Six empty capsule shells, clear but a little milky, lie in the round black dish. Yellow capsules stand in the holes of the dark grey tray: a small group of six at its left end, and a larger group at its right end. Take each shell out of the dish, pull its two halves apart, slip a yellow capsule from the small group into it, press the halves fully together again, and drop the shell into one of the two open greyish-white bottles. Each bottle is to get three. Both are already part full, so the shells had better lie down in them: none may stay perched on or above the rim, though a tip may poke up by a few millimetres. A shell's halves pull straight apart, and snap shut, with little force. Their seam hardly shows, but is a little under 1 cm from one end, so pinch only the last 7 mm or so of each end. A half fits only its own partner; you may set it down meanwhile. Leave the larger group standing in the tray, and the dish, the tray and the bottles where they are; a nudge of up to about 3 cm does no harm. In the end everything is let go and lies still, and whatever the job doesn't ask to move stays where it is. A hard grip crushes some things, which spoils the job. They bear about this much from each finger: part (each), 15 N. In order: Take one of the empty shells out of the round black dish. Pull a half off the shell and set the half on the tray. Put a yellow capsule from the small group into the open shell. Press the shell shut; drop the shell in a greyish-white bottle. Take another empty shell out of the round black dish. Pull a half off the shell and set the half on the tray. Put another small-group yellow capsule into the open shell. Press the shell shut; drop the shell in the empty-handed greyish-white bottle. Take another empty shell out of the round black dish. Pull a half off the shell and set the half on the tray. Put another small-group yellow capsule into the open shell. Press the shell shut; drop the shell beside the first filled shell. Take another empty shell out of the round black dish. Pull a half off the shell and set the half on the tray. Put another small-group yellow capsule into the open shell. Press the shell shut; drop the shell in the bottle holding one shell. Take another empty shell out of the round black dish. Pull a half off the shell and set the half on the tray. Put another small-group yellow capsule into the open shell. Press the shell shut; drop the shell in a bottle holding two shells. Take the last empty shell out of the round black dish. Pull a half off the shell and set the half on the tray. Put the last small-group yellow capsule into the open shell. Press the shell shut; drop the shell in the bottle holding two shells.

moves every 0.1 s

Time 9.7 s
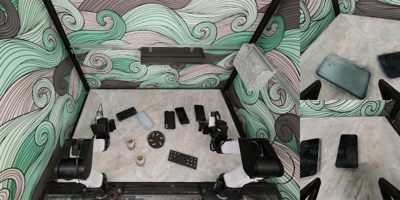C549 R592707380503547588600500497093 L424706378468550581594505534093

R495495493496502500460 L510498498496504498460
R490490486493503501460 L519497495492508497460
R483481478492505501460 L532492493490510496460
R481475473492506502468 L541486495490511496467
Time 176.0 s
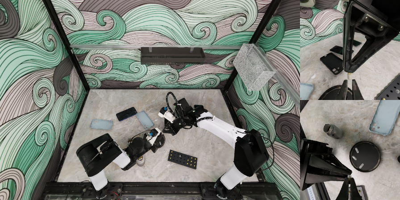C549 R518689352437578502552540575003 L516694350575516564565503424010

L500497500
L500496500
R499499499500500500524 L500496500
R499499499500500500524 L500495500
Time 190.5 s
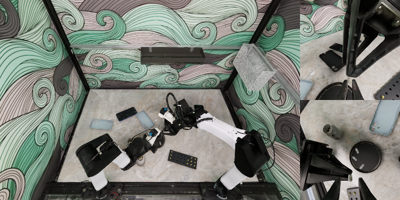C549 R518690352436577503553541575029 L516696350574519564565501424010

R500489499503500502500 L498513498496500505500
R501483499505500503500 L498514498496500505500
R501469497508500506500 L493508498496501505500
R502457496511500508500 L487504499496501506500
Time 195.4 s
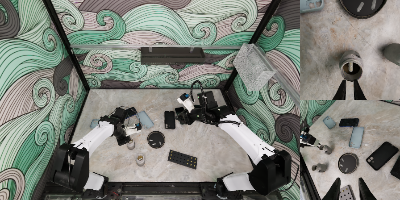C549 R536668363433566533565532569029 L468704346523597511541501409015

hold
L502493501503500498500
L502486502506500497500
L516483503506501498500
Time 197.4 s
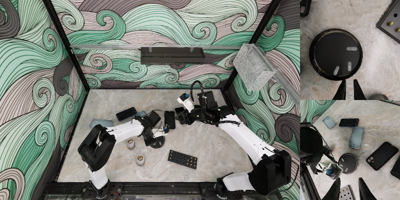C549 R536668363433566533565532569029 L505711348526596509528501404015

L506513507503500499500
L504515505
L502511502
L500511500501501501500
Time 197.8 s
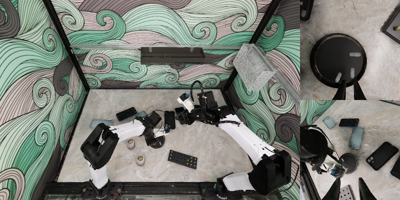C549 R536668363433566533565532569029 L507714350527596510528502404015

L499512499
L499514499501502501500
L498514498
L498512498
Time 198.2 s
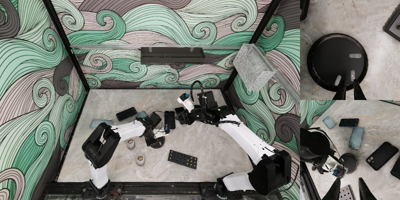C549 R536668363433566533565532569029 L507716350527596510527503404015

L499511498
L499509499
L498508498
L498507498
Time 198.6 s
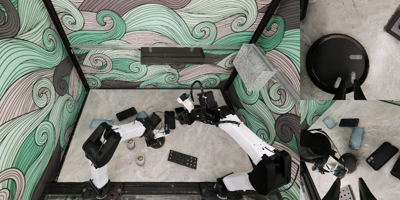C549 R536668363433566533565532569029 L507717350527596511526503404015

L498507498
L498506497
L497506497
L498505498
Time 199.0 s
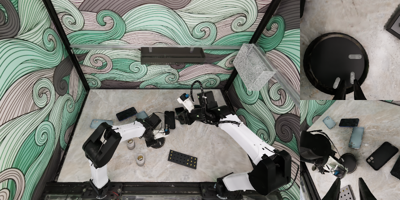C549 R536668363433566533565532569029 L507718349527596510526503404015

L499503499
hold
hold
hold
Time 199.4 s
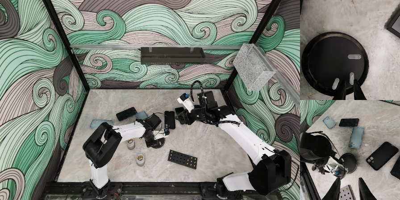C549 R536668363433566533565532569029 L507719349527596511526503403015

hold
hold
L500503499499501501500
L500505498498502501500
L500508497498502502500
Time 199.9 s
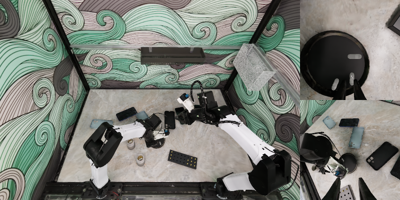C549 R536668363433566533565532569029 L506720349526596510526503403015

L500508497498502502500
L500505498
L500504499
L500503499498500501500
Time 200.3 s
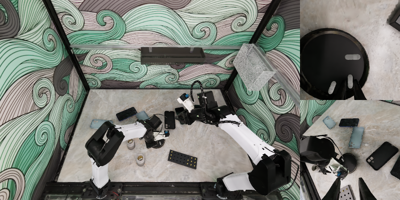C549 R536668363433566533565532569029 L506722348525597508524502403015

L500503499
L500502499
hold
hold
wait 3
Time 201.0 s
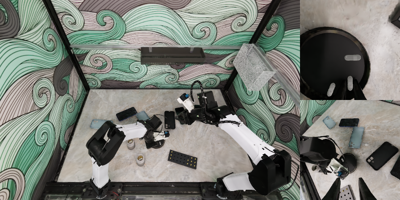C549 R536668363433566533565532569029 L506723348524597508524502403015

hold
hold
hold
hold
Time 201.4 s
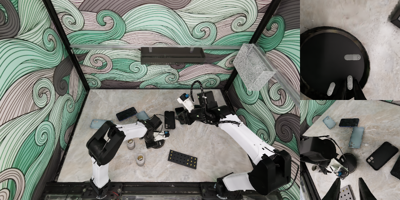C549 R536668363433566533565532569029 L506723348523597507524501403015

hold
L501499501501500499494
L501499501501501499494
hold
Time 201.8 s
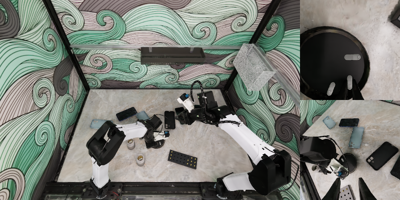C549 R536668363433566533565532569029 L506723348523597507524501403010

hold
hold
hold
L502495502501500498500
L502491502502500497500
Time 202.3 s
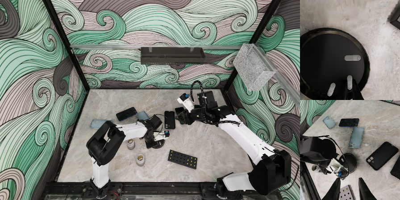C549 R536668363433566533565532569029 L506723348524597507524501403010

L508491505502500498500
L514491508
L513491509
L508499504
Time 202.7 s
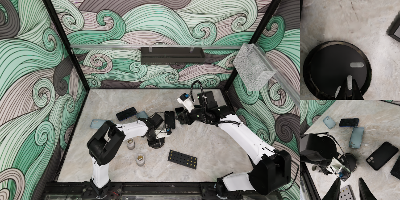C549 R536668363433566533565532569029 L510720351527596510523503403010

L499509497498499503500
L497511496497499503500
L497510496497499503500
L498506497498499502506
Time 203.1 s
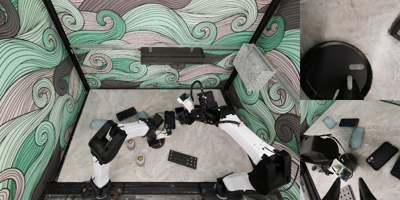C549 R536668363433566533565532569029 L510722351526596508523502403010

L498504497499499502506
L498503498
L498503498
L498503498
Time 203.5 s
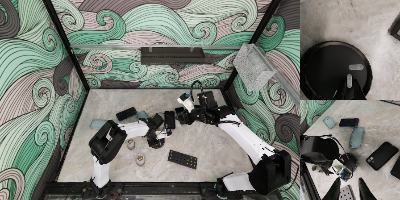C549 R536668363433566533565532569029 L510722350525596508523502403015

L498503498
L495502498
L492501498
L490501497
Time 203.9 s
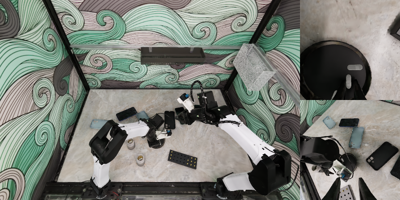C549 R536668363433566533565532569029 L510722350525597508523502403015

L487501496
L487499497
L489498498
L489498498
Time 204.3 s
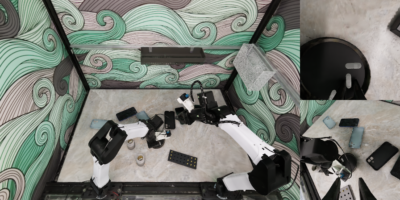C549 R536668363433566533565532569029 L509723349525597507524501403015

L490499498
L490499498
L490498498
L490498498
L490499498
